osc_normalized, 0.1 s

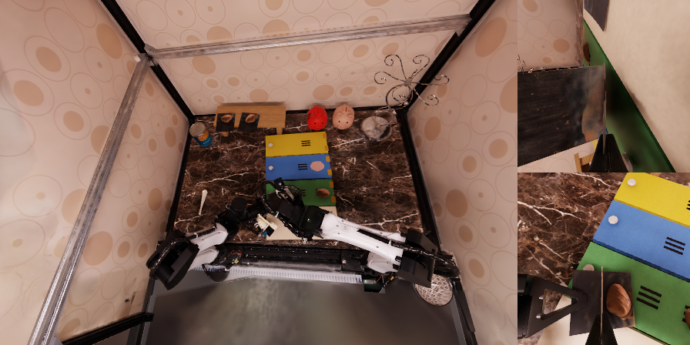R 216 25 166, 59 29 -75, 45 -89 1, 2. L 213 67 86, 43 -82 -38, -18 33 -93, 2. Camera 0 0 962, 37 15 -92, 5 -99 -14

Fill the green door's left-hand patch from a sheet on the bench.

[0.024, -0.039, -0.008, 0.001, 0.004, 0.006, 1.00, 0.002, 0.000, 0.002, 0.000, 0.000, 0.000, 1.00]
